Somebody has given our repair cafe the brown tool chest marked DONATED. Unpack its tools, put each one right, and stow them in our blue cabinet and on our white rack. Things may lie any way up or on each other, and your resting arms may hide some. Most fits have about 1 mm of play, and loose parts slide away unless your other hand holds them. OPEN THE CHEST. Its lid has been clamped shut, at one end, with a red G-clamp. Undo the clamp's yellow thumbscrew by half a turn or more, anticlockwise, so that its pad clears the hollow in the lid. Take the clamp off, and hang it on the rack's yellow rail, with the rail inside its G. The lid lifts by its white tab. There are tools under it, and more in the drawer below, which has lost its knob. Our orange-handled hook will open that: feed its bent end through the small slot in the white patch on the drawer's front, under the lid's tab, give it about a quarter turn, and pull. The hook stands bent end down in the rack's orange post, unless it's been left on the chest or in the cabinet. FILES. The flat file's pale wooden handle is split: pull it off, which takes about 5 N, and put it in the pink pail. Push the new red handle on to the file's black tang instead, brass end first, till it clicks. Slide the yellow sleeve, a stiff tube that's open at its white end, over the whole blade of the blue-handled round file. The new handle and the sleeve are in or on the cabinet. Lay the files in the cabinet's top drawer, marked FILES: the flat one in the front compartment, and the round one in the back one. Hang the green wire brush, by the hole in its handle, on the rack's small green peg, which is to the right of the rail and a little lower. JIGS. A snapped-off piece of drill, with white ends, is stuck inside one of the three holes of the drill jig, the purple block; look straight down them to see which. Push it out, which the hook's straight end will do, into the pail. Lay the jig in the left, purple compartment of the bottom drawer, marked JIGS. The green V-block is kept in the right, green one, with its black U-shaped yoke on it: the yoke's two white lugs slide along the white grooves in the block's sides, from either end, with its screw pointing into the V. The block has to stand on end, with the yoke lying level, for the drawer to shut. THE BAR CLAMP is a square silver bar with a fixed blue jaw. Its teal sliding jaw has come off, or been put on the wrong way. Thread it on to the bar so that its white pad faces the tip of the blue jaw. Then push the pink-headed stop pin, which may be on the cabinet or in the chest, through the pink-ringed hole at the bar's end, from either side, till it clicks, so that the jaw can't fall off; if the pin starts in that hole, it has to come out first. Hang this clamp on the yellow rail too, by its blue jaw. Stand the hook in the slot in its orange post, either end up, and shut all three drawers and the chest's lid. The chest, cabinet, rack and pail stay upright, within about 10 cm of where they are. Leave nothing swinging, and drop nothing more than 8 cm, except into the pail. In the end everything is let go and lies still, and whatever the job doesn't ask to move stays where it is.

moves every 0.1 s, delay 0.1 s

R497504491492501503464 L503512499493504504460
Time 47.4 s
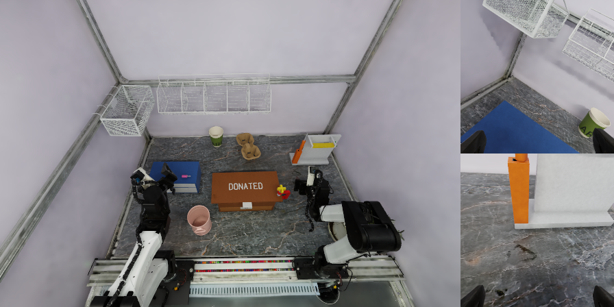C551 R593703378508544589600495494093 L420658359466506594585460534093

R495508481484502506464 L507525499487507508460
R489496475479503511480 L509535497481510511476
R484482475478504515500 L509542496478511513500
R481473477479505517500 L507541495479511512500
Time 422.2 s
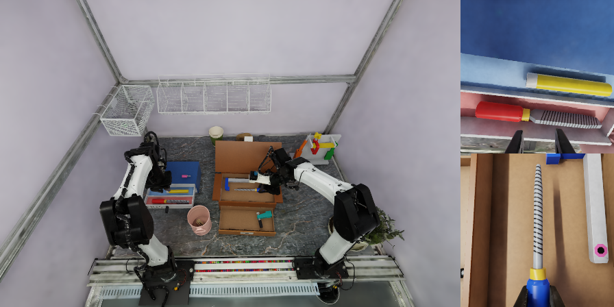C551 R531696355450586500505503600017 L424686351506600500598494518027

L503497506500470503500
L503497506500470503500
L502497507500469503500
L502498508500469504500
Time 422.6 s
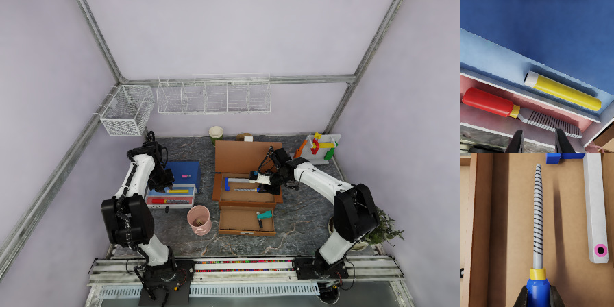C551 R531696355450586500505503600017 L426686351506600500589494544027

L503498508500470504500
L502498508500470504500
L501498509501470504500
L501498509501469504500
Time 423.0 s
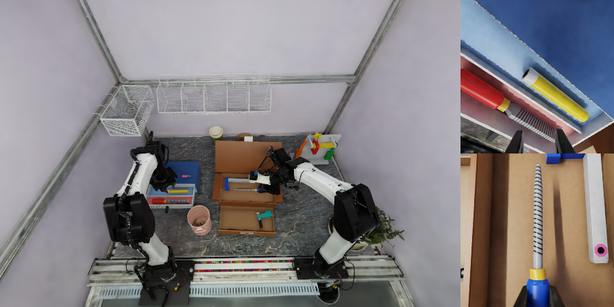C551 R531696355450586500505503600017 L428686352506600500576496565027

L501498509501470504500
L502499510501470504500
L502499511501470504500
L502500511501470505500
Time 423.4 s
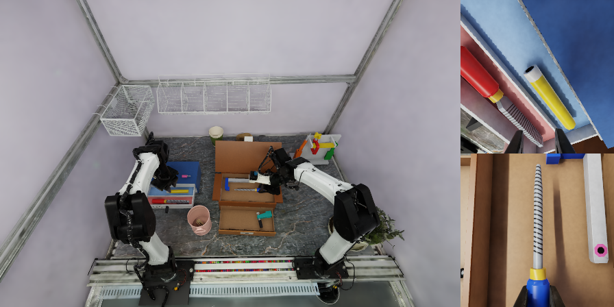C551 R531696355450586500505503600017 L430687353505600500552497585027

L501500511502470505500
L501501510502469505500
L500501510502471505500
L501503510501472505500
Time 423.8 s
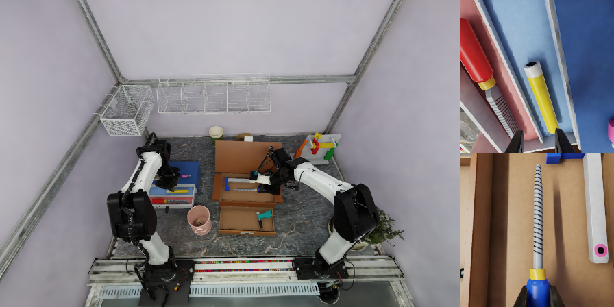C551 R531696355450586500505503600017 L432688355505600501530498595027

L500507509501478505500
L499508508501484505500
L497509506501489505500
L496508503500493505500
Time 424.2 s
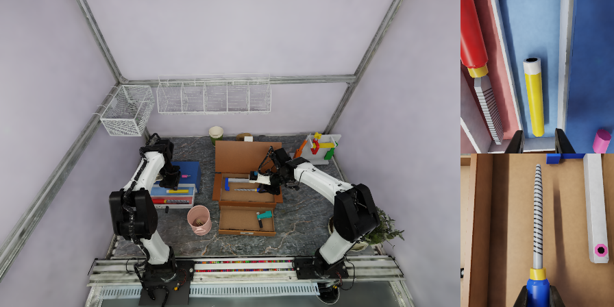C551 R531696355450586500505503600017 L433689358504600503508497600027

L496510500499496505500
L496510499499498505500
L496511498498500504500
L496509498499500504500
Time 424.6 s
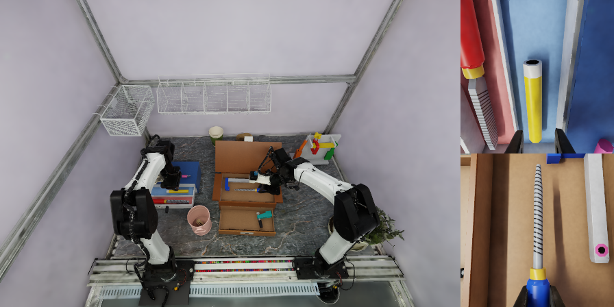C551 R531696355450586500505503600017 L434691358504600502504497600027

L496507499499500504500
L496505499499500504500
L496503500499500504500
L496502500499500504500
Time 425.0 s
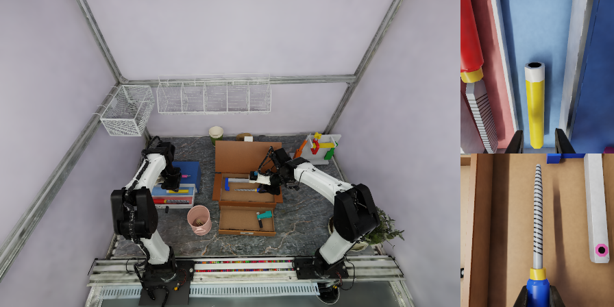C551 R531696355450586500505503600017 L433693357504600502504498600027

L496502500499500504500
L496502500499500504500
L496502500500500504500
L497501500500500503500
L498500500
hold
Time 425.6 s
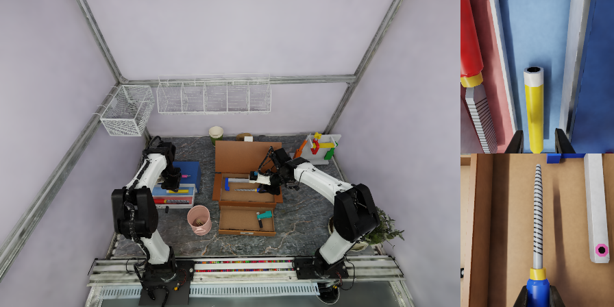C551 R531696355450586500505504600017 L433693358501600502504498600027

hold
hold
hold
L500506501501500501500
L500510502
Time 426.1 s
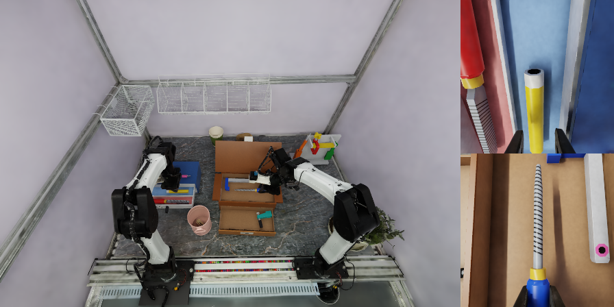C551 R531696355450586499505504600017 L432693358500600502504498600027

L500511502
L500509503502499501500
L500509503
L501509502
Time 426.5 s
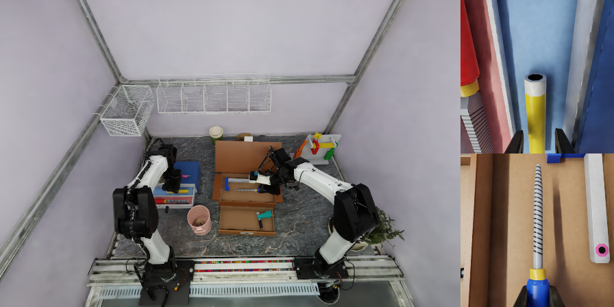C551 R531696355450586499505504600017 L433697357499600502504498600027

L501508501501500501500
L500508500
L500507499500500501500
L500504500
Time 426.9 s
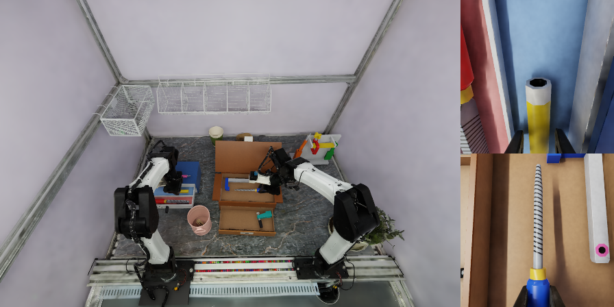C551 R531696355450586499505504600017 L433700357498600501504499600027

L500501502
hold
hold
hold
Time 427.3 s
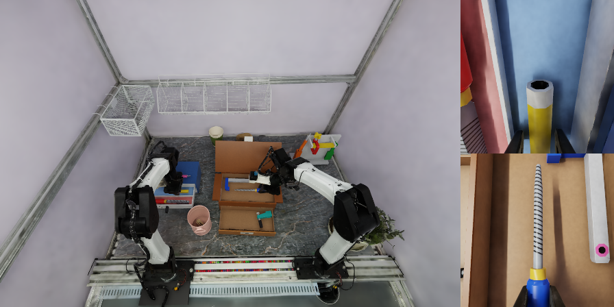C551 R531696355450586499505504600017 L433700357498600502503498600027

L500501501500500500474
L500500500500500500474
L500500500500500500487
L500500500500500500486
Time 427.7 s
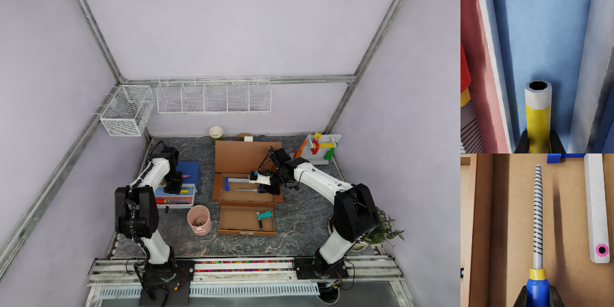C551 R531696355450586499505504600017 L433700357498600502503498600015

L500500500500500500486
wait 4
R497494499498504503490 L501486497499503499490
R494489497495509506490 L502472494498506499490
R492482494494513510490 L505468499502514498490
R490475492493515512490 L509469506508520498490
R489469491494515514490 L512474505511525497490
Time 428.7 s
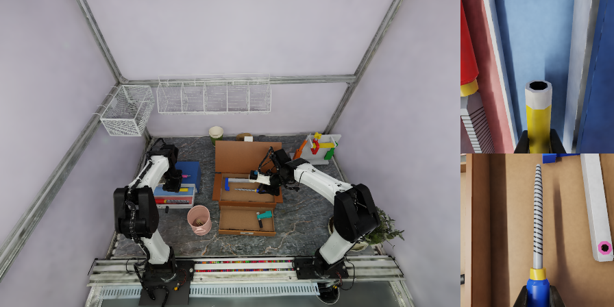C551 R531697354448585499513509599017 L433696357498600502509498600015

R488466493495514516490 L515475506513528497490
R488470491495514516490 L515477507514529497490
R488474491494513516490 L516480507514530497490
R488475491493513516490 L517483507514530498490
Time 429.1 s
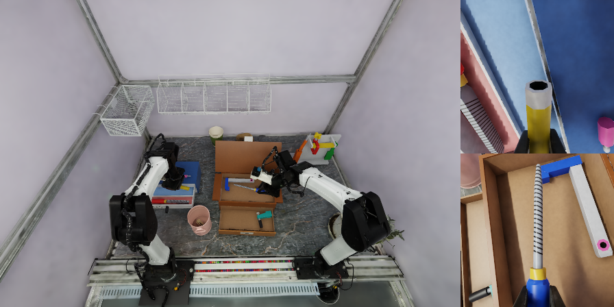C551 R529691351439579503526517595017 L436691358500599512532489594015

R487475492493512516490 L517483508515530498490
R486475492493512517490 L517482508516530499490
R486476491493511517490 L517481509517530499490
R486476491493510517490 L517481510518530500490
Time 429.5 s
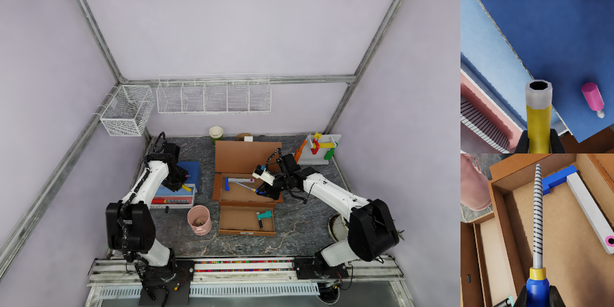C551 R527689349432573505535527590017 L440689358504598519553482583015

R486476491493509517490 L517482511518530500490
R486476491492509517490 L517482511519530501490
R486476490492508517490 L516482511519530502490
R486476490492507517490 L517481511520529502490
